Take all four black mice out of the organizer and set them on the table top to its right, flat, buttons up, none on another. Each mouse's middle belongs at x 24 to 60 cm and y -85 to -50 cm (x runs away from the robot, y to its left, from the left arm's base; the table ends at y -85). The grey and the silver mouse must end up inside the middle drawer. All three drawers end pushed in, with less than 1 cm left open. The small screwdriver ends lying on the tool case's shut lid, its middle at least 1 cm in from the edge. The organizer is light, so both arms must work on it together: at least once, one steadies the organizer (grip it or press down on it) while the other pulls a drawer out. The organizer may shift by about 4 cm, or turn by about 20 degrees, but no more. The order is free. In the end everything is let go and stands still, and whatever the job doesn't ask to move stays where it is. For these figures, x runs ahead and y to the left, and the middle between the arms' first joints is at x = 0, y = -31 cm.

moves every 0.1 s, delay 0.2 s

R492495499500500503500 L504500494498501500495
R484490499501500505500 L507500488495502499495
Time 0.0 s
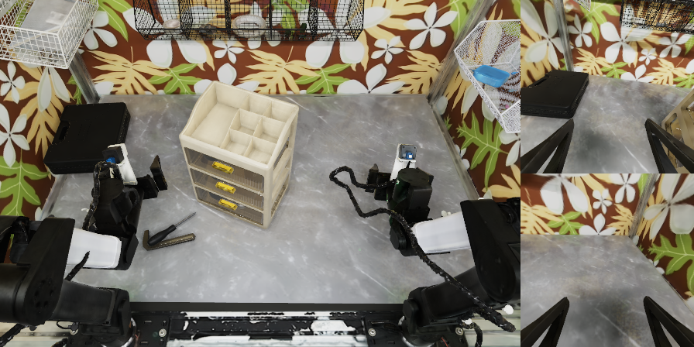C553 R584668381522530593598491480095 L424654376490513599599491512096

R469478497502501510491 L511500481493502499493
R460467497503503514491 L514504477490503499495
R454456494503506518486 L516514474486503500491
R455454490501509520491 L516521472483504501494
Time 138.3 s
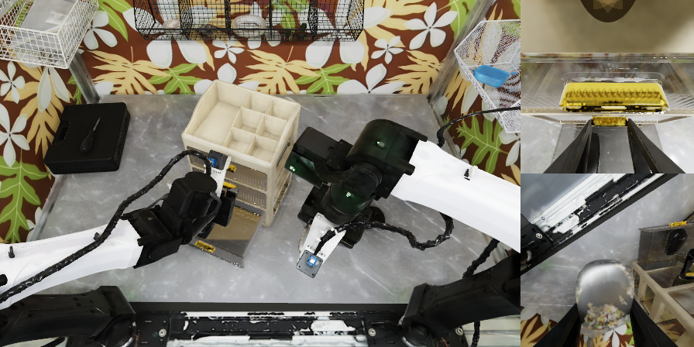C553 R527640322488599507415486550055 L480654358533550580592501461048

L492500483498500501460
L486501470497500501490
L480502460496500502490
L478503456495500502490
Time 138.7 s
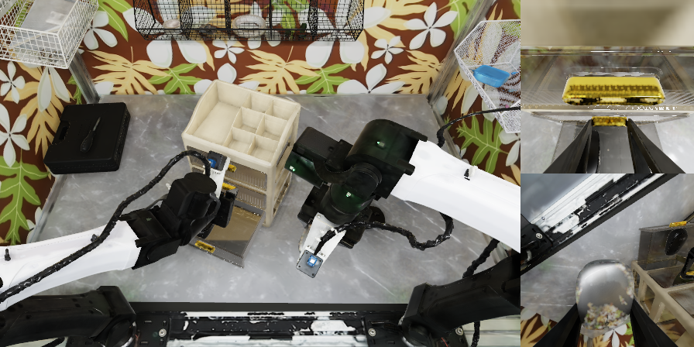C553 R527640322488599507415486550055 L479654356533551580592501461048

L478505455494500503490
L479507456494500503490
L478509455493500503490
L480511459493500503490
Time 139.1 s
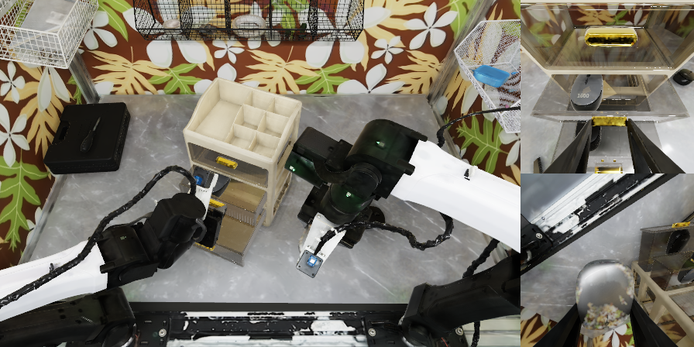C553 R527640322488599507415486550055 L474652344533553578592501461048

L481512463493500504490
L486512476494499504490
L491509486494499503490
L494508492495500502490
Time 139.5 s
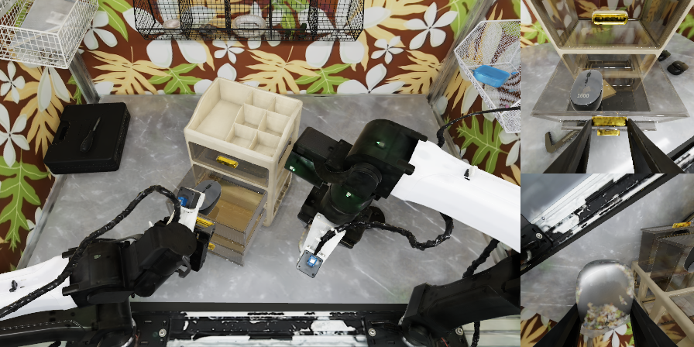C553 R527640322488599507415486550055 L469651333532554578592501461048

L495507494496500502490
L495507495496500502490
L495507495496500502490
L496506496497501502490
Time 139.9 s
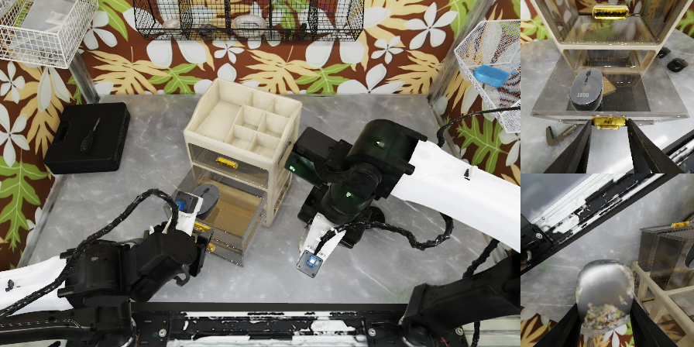C553 R527640322488599507415486550055 L468652331532556577592501461048

L497504498
L497503499
L498502499
hold
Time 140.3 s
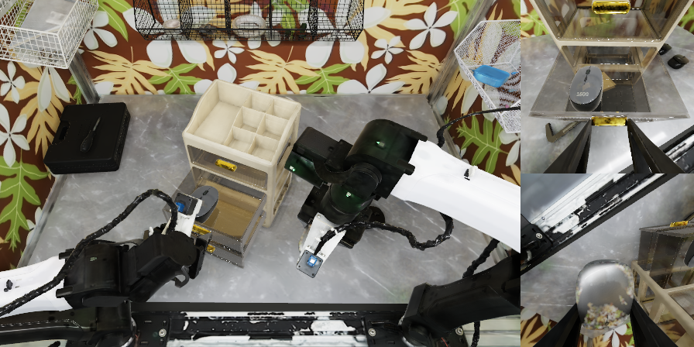C553 R527640322488599507415486550055 L468653330532558575592500461048

hold
hold
hold
R493498501500499500490 L500501500500500501521
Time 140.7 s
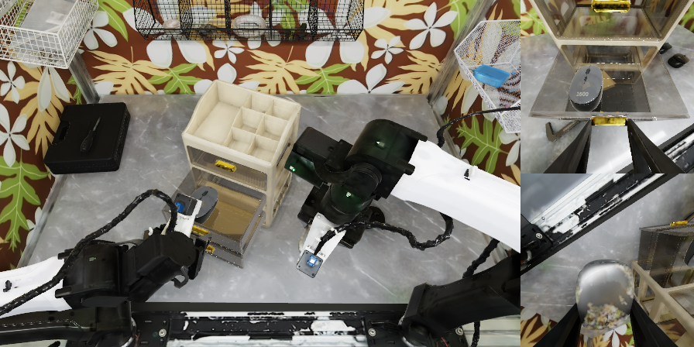C553 R527640322488599507415486550055 L468654330532559574592500460048

R485496503500497500490 L500501500500500501521
R470492506501495500490 L498495494500500501519
R458490507502493500490 L495491487
R448490510502493500490 L482485487499498503500
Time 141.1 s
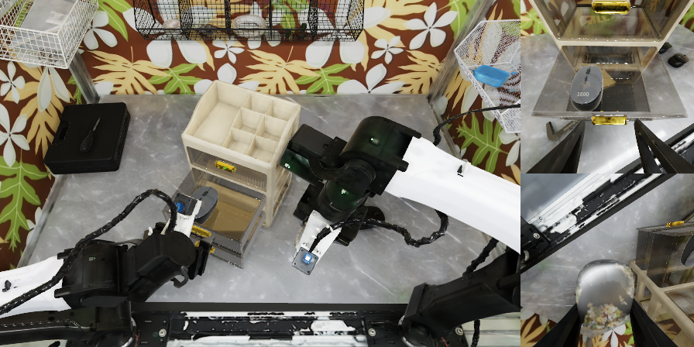C553 R524639323488599507414486549055 L467653329532559574592501460067

R445491513503494500490 L467482492497493506500
R446494517503496500490 L452485505495488508500
R447496518504497500490 L446490512492486510500
R453499520504499501490 L447498515491485509500
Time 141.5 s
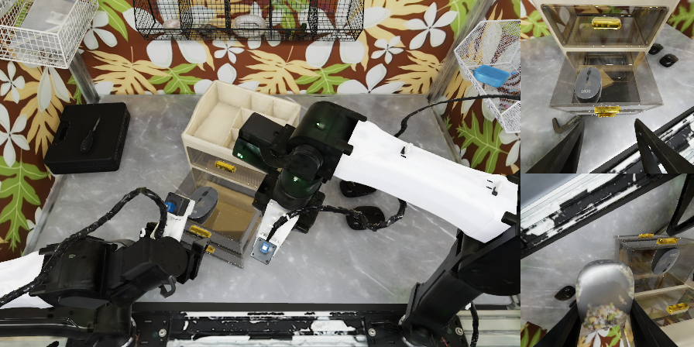C553 R505636328484598508411482542055 L465646326533560573591500459067

R457501522504500501490 L457502511489489508500
R470502519503501500490 L469505508489493505500
R478502516503501500490 L474504508490495502500
R492502508 L478503509492496500500
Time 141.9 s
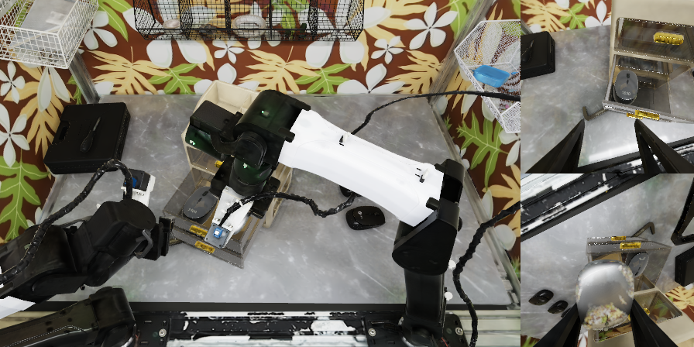C553 R487636335480597512411477540055 L446641332513565575598502482067

R501501504 L480501510494497498500
R504500501 L482499513496498497500
R504500501 L482497517498498497500
R503500501 L480496520500498498500
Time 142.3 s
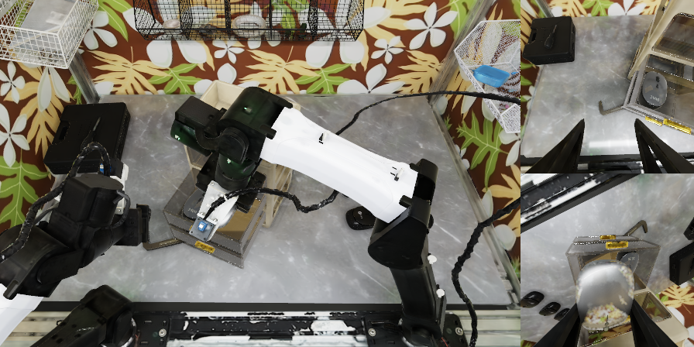C553 R483636337480597513411476540055 L434641335500571570600501498067

R503500501 L478497523501499498500
R502500501 L473496524504500499500
L470493526506501499500
L467491526508503501500
